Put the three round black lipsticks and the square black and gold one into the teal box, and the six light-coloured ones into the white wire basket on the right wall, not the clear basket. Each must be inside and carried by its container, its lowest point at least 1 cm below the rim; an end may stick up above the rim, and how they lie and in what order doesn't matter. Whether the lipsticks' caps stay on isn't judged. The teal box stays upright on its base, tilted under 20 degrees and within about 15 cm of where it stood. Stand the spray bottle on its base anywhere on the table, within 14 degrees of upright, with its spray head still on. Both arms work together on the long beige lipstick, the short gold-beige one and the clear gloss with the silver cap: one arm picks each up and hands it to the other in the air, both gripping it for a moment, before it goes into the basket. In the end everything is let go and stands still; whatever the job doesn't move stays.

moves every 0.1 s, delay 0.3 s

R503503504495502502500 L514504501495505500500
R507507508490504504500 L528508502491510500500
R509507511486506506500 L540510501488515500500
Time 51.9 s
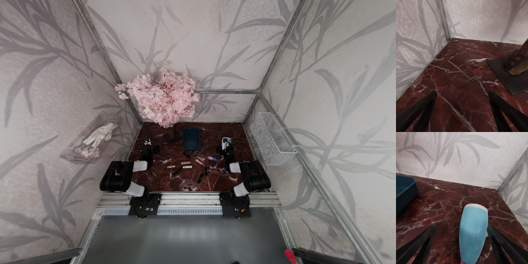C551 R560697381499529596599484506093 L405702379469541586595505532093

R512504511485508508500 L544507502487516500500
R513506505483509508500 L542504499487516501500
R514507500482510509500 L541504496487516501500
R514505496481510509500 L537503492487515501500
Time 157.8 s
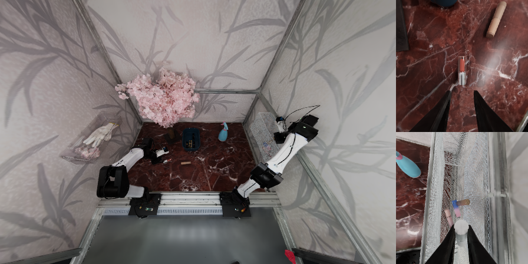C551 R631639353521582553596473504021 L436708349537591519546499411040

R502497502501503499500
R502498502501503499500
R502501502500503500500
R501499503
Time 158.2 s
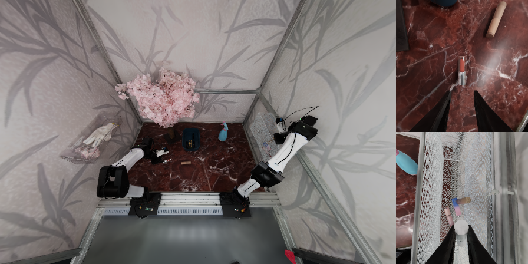C551 R632641352521584549597475503021 L436708349537591519546499411040

R500497503502502499500
R499494503503502499500
R499493503504502499500
R499493503504502499500
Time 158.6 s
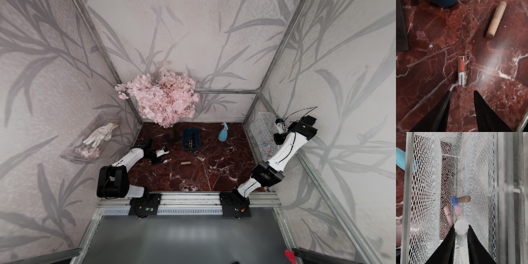C551 R632643352520586547597476503021 L436708349537591519546499411040

R499493503504501499500
R499492503504501498500
R499491503504500498500
R499492502503500498500
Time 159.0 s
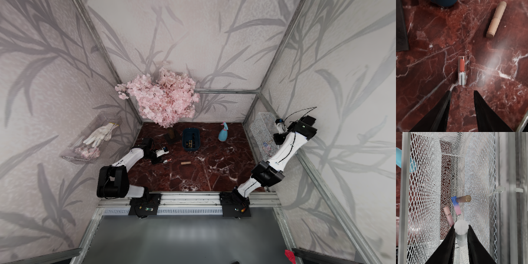C551 R632643352520586546597476502021 L436708349537591519546499411040

R499492501503500498500
R499493500502500498500
R498494500
R499497500
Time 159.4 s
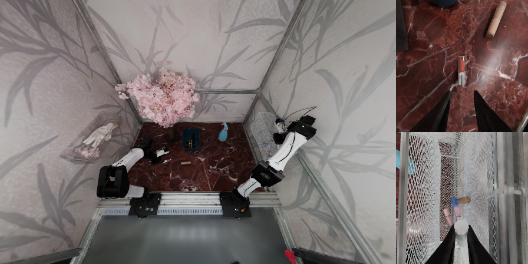C551 R633643353521585547597476501021 L436708349537591519546499411040

hold
hold
hold
R501500500500500500515 L501508502
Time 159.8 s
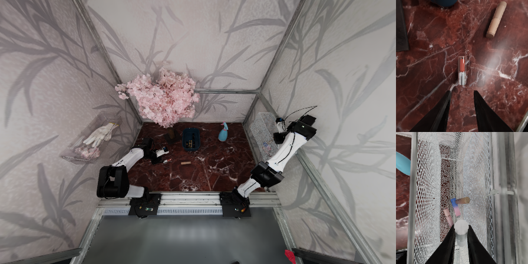C551 R632641353522584549597474501021 L436708349537591519546499411040

R501500500500500500515 L503516503
R500500500500500500510 L505524504500501500500
L505524505
L503515507
L502511508503500500500
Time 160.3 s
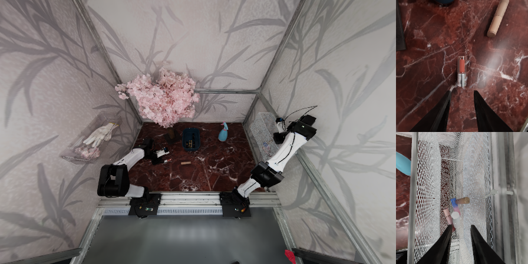C551 R632641353522584549597474500035 L437713349538591517546498411040

L502509508503500500500
L503511505
L502510503
L502509503
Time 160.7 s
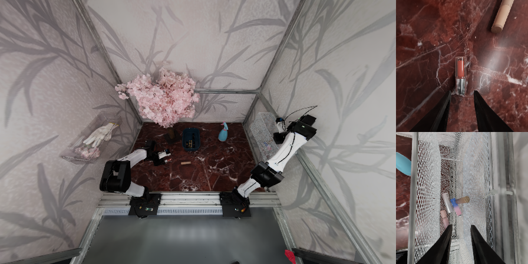C551 R632641353522584549597474500035 L438718350538591517545498411040

L502508504
L502508503
L501507502
L501504502
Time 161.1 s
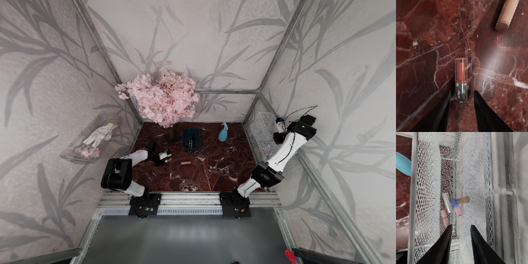C551 R632641353522584549597474500035 L438721350538591518545499411040

L500502502
L500501502
hold
hold
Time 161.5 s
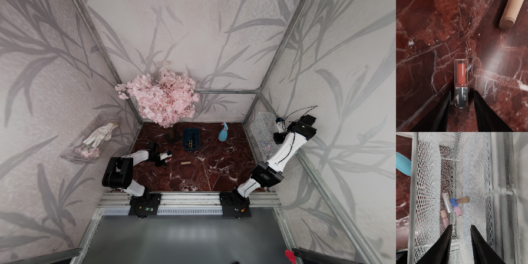C551 R632641353522584549597474500035 L439723350538591518545499411040

hold
hold
R498486499506498498500 L500500500500500500473
R495471498512496495500 L500500499500500500473
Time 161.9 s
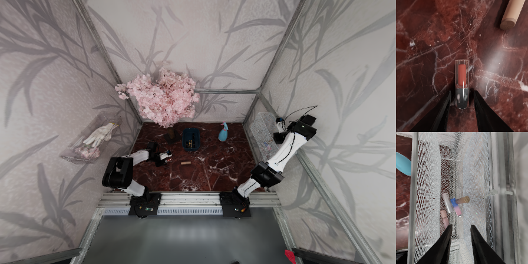C551 R632641353522584549597474500035 L439723351538591518545499411040

R493466498514495494500 L500500500500500500485
R486458496516494492500 L500500500500500500493
R480456497517493492500 L500500499500500500493
R480461498516493493500 L500500499500500500493
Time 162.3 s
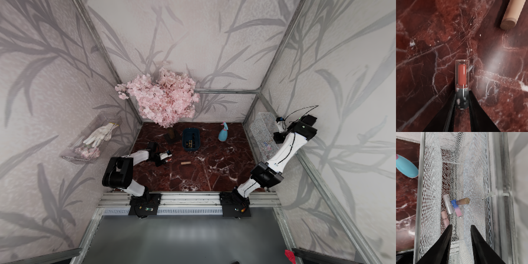C551 R631637353523581555596473500035 L439723351538591519545499411021

R473471500514493496500
R467483502511493499500
R466496505507494503500 L504486501
R468501507505495505500 L508471503500501499490
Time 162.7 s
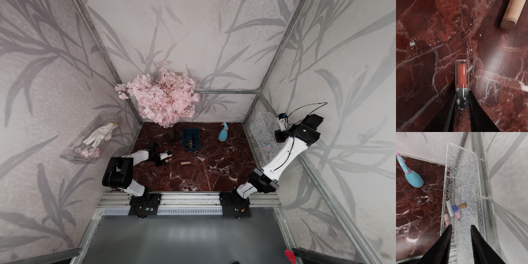C551 R624624351525569568594466500035 L439723351538591519545499411021

R473504507504497506500 L511459505
R471509505502498508500 L522458513502502498504
R466512504501498509500 L531465516502503497500
R464514502500498509500 L540479512500503497490
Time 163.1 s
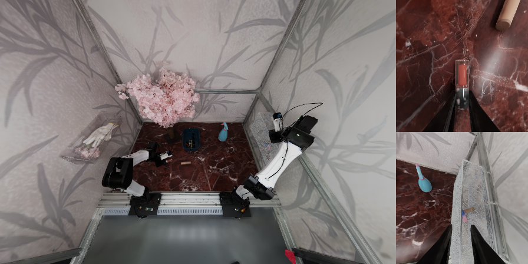C551 R613624352519566573595468504035 L440720350538591516544497410021

R465515500500499509500 L542488511499503497490
R471515498499501508500 L543494511498502496504
R476514498498502508500 L543494514500501496500
R480514498498502507500 L545490517502501495490
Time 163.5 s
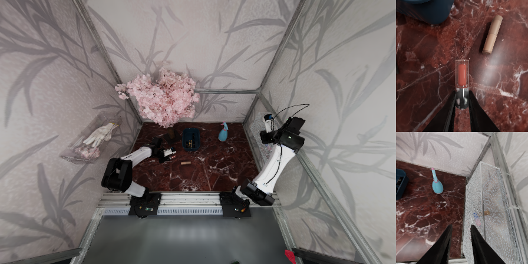C551 R600629352508567574597478510035 L452713352540590514539497408021

R481515498498502507500 L547486519504501494490
R481517497497501507500 L547482520506501493504
R481516497497501507500 L547479520507501492500
R481516499497500508500 L546475519508501491490
